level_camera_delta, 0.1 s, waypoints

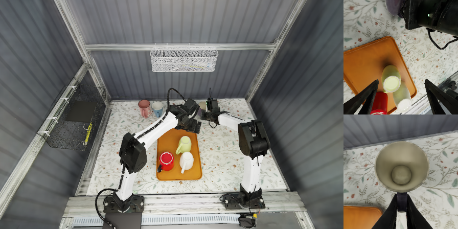R 228 818 657, -10 74 67, 99 15 -2, 14. L 103 715 474, 35 90 26, 89 -24 -38, 90. Camera 901, -1 78 63, 100 1 0

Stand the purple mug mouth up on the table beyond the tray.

R501491510503500488487 L474536471487510529501
